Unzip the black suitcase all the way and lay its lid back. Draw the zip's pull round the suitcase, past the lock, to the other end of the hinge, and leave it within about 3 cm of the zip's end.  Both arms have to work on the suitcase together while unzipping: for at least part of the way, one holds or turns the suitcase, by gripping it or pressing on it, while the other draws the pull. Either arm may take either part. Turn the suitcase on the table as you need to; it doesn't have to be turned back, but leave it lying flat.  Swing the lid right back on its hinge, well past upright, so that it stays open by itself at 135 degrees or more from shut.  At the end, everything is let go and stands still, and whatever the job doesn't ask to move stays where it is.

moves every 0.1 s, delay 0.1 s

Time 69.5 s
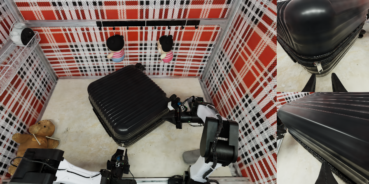C550 R531683358408535517523513596000 L482695321515523596599505483027

R495492501501499505500 L489502502504498505500
R495492500500499505500 L489504501503499506500
R495492500500499504500 L489504501503499507500
R495493500500499504500 L489505501503500507500
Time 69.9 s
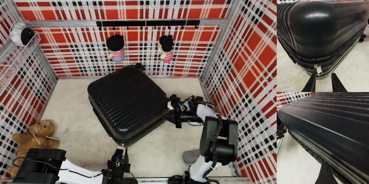C550 R531682358408534517523513597000 L482694321514521597599503485027

R496493500500499504500 L490505500502500507500
R498495501 L491506500502500507500
R499497501 L496503500501500504500
L497503499501500503500
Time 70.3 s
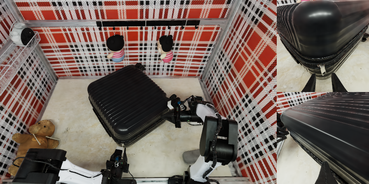C550 R530681358406531517522513597000 L480695321513520597599507486027

L498503499
L499502499
hold
hold
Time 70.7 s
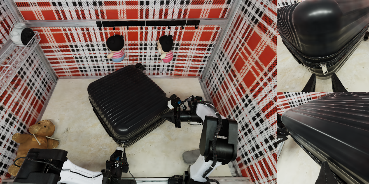C550 R530681358406530517521514597000 L479696322512520597599510486027

hold
hold
R497501502 L501501505
R494501503501500499500 L502502509
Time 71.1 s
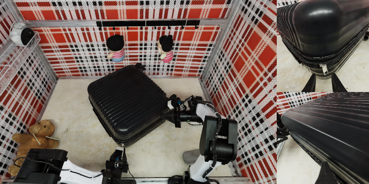C550 R530681358406530516521514597000 L479696322512520597599509486027

R495501503 L503501508
R495501504502500499500 L506498509
R495502503 L509498508499501497500
R493502503503500499500 L508499509498501498500
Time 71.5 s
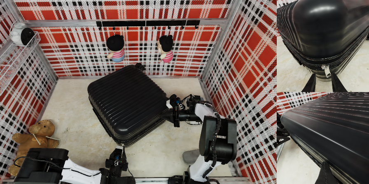C550 R528681359406530516521516596000 L478697324511518598599511487027

R493502504505500499500 L508500509498502498500
R494502504506499499500 L509501509498502498500
R494502504506499499500 L509502509498503498500
R494502504506498499500 L509501507498503498500
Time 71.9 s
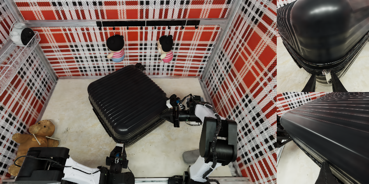C550 R528681359406530517522517596000 L478697327510518598599512488027

R494502504506498499500 L508500504498503497500
R494502504507498499500 L509499502498503497500
R494502504507498499500 L508500501498502497500
R494502504507498499500 L507501501498502498500
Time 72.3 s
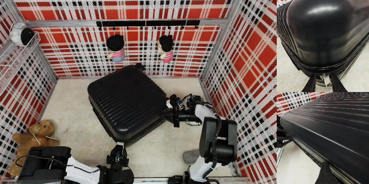C550 R528681359406530517523518596000 L479697328510518598599511487027

R494502504507498499500 L507501501497502498500
R494502504507498499500 L506500500498502498500
R494502504507498499500 L506499500498502498500
R494502504507498499500 L505498500
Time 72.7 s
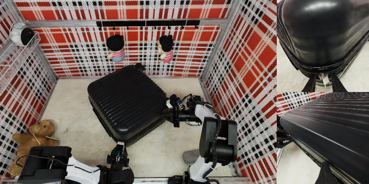C550 R528681359406530517523518596000 L479698328512520597598511486027

R494502504507498499500 L503497500
R494502504507498499500 L502497500
R494502504507498499500 L501497500
R494502504507498499500 L501497500
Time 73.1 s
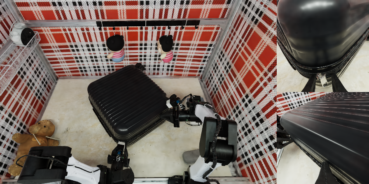C550 R528681359406530517523518596000 L480698328513520597598510485027

R494502504507498499500 L500497500
R494502504507498499500 L500498500
R494502504507498499500 L499498500
R494502504507498499500 L499498500
R494502504507498499500 L499498500
R494502504507498499500
R494502504507498499500
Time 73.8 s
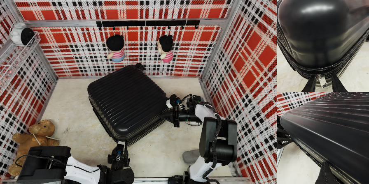C550 R528681359406530517523518596000 L480697328513520597598509485027

R494502504507498499500 L499501500501499500495
R494502504507498499500 L499501500501499500495
R494502504507498499500 L499500500501499500495
R494502504507498499500 L499500500500499500495
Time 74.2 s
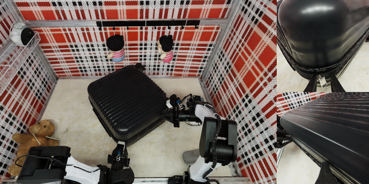C550 R528681359406530517523518596000 L480697328513520597598509485022

R494502504507498499500 L499501500501499500495
R494502504507498499500 L499500500501500501495
R494502504507498499500 L499500500501500501495
R494502504507498499500 L499501500500500501495
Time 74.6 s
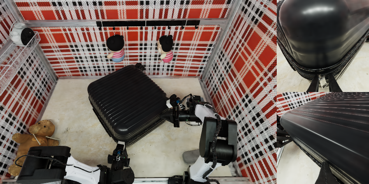C550 R528681359406530517523518596000 L480697328513520597599509485015

R494502504507498499500 L499502500500500501495
R494502504507498499500 L500502500500500500495
R494502504507498499500 L501502500500500500495
R494502504507498499500 L501502500500500500495
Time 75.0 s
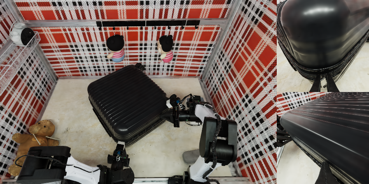C550 R528681359406530517523517596000 L480696328512519597599509486010

R494502504507498499500 L501502500499500500495
R494502504507498499500 L501502500499501500509
R494502504507498499500
R494502504507498499500
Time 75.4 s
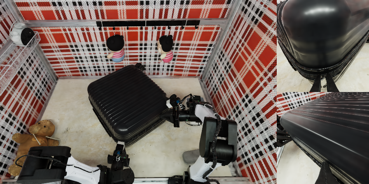C550 R528681359406530517523517596000 L480696328512519597599508486009

R494502504507498499500
R494502504507498499500
R494502504507498499500
R494502504507498499500
R494502504507498499500
R494502504507498499500
R494502504507498499500 L495501500495504499500
R494502504507498499500 L490502501490508497500
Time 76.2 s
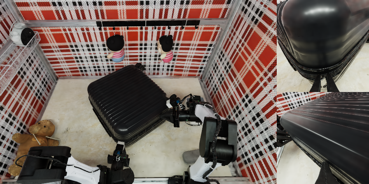C550 R528681359406530517523517596000 L480696328513519597599508486010

R494502504507498499500 L484501502487511496500
R494502504507498499500 L481502503485512496500
R495502504506498499500 L478502505487510496500
R496501504506499498500 L476502507489509496500
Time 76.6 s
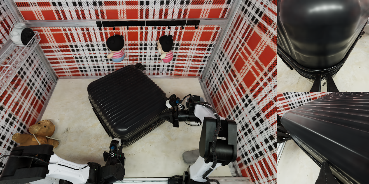C550 R527681359406530516521516596000 L477697328529533590595497470009

R498501504505500498500 L475502509490507495500
R498501504505500498500 L478502510490507494500
R498501504505500498500 L481501511490507493500
R499501504506499498500 L484501512491507493500
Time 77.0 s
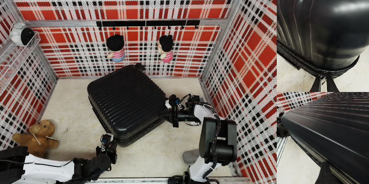C550 R527681359406530516522517596000 L470697331539540583592490462010

R499501504506499498500 L486501513492507493500
R499501504506499498500 L488501512493507493500
R499501504505499498500 L485501517494504494500
R499501503505500499500 L482501521494501495500
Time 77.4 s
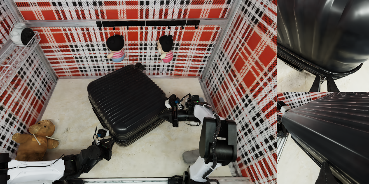C550 R527681359406530516521515597000 L468697333552544573585481451011

R500501503504500499500 L500500500500500500509
R501501502503500499500 L500500500
R501501500 L499499498502496501500
L497499500500496500500
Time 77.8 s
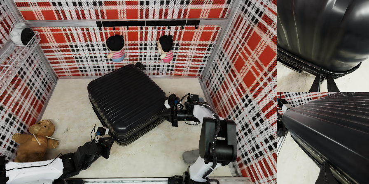C550 R526681360406530516520512597000 L468697334553544572584482449011

L497499499
L497500499
L492500502497497498500
L487501505495497497500
L484501508493499496500
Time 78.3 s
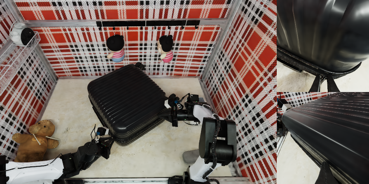C550 R526681360406530516520512597000 L468697334554544571584481448011

L480501512493499497500
L477502517496498498500
R502501500 L476501522498497499500
R502501499 L474501527500496499500
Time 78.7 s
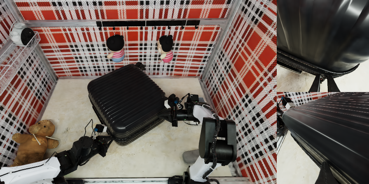C550 R526681360406530516520511597000 L467697335564546562576474441012

R502501499 L470501532502494500500
R502501499 L467501537505492502500
R502501498 L466499540508492503500
R501501498 L465498543511492505500
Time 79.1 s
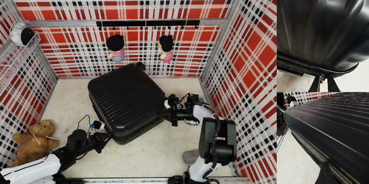C550 R526681360406530517520510597000 L464697338572544553568471432012

R500500498 L462498546513492506500
R500500498 L466499542512497507500
L474502531510504507500
L476502529509506507500
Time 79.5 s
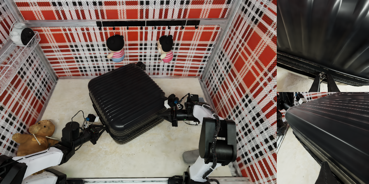C550 R526681360406530516520511597000 L454697352568540561571483432011

L476502528508506507500
L476502528507505506500
L477501528506504504500
L478500529504503503500
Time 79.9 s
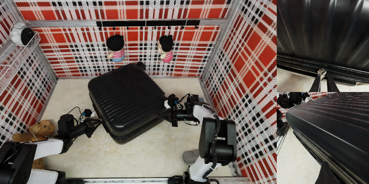C550 R526681360406530516520512597000 L446698361570539560567492426010

L478499531503502502500
L478498532
L478497532501499500500
L477497532499497499500
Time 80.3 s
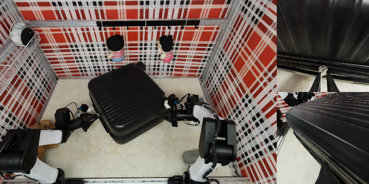C550 R526681360406530516520511597000 L441698369572538558565494424010

L476498533497496498500
L476498534494495498500
L477497533492495497500
L482498528489497495500
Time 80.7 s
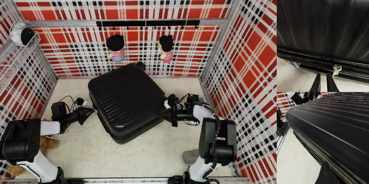C550 R526681360406530516520511597000 L431698382569539561569493428010

L484500524486499493500
L487502519485501493500
L489502515485502493500
L492502511486504494500
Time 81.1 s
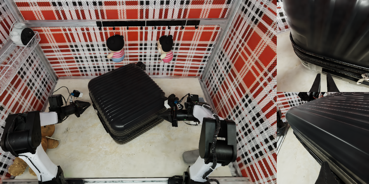C550 R526681360406530516520511597000 L425698391569541559570484430010

L494503509487506495500
L496503508491509495500
L497502507494512494500
L498502506498514492500
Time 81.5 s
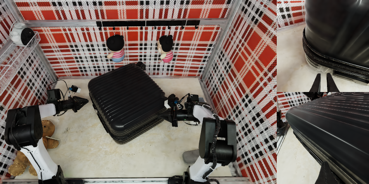C550 R526681360406530516520511597000 L421698397573543552565479427010

L499500506500515491500
L501498506501516489500
L503496507502516487500
L506495502501513489500
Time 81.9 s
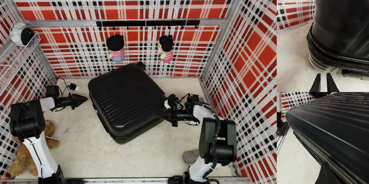C550 R526681360406530516520511597000 L419700403582537544553479418010

L507495499501511488500
L508494498500510487500
L506493502501509487500
L505494500499506489500
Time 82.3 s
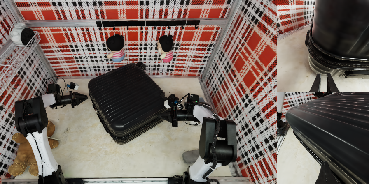C550 R526681360406530516520511597000 L419700405588529537543480412010

L505494499499506489500
L505493501499506489500
L504493505501506488500
L504495502499506489500
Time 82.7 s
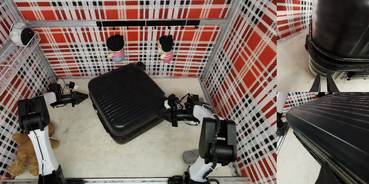C550 R526681360406530516520511597000 L420700407592522534538481409010

L505495498497504491500
L504494497496503493500
L504493495496502494500
L504494496496502494500
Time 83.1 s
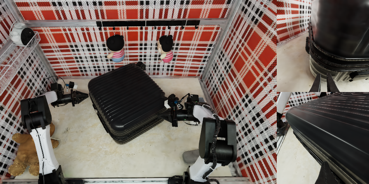C550 R526681360406530516520511597000 L420700407593518531534481408010

L504495497495501495500
L503496497495501495500
L503497498495501496500
L503498498496501497500
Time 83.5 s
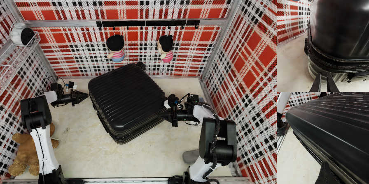C550 R526681360406530516520511597000 L420698407594516530533479408010

L502499499497500498500
L502500499
hold
hold
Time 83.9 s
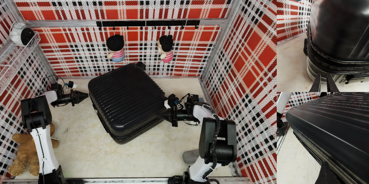C550 R526681360406530516520511597000 L420698407594515530533475409010

hold
hold
L500498500
L500497500
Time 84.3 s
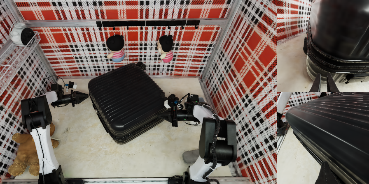C550 R526681360406530516520511597000 L420699406594515530533475409010

L500497500
L500496500
L500496500
L500496500
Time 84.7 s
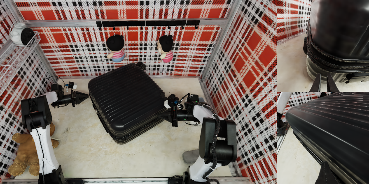C550 R526681360406530516520511597000 L421699406594515530533475409010

L500496500
L500496500
L500496501
L500496501
L500498500
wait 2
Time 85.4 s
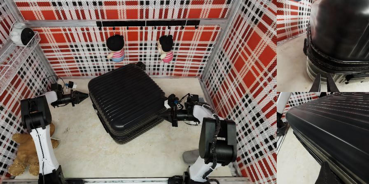C550 R526681360406530516520511597000 L420698406594515530533476409010

hold
hold
L493500497500500502518
L487499495499499503518
L489496486499497510510
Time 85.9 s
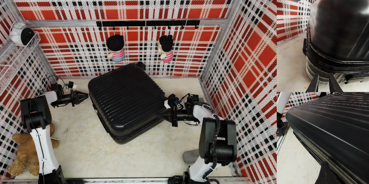C550 R526681360406530516520511597000 L420697406594515530532477408027

L491499477497494517500
L501498468497492522500
L508491472502491526500
L513493475505491523500
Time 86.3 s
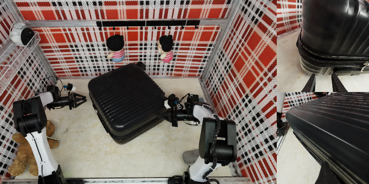C550 R526681360406530516520511597000 L420695396590528533540478411027

L517500477506490520500
L515507484505492514500
L512510486505492509500
L508507490506493505500
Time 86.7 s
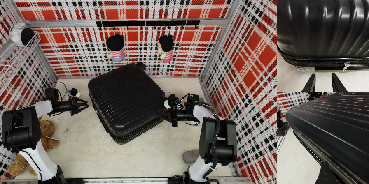C550 R526681360406530516520511597000 L426693384581542541549490413027

L509507488506495503500
L509502492507496502500
L507500496507497502500
L505500497506497502500
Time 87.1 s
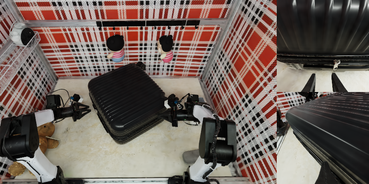C550 R526681360406530516520511597000 L430695377579541545552493415027

L504500499505498501500
L504501499505498501500
L504501499504498501500
L504501498504499501500
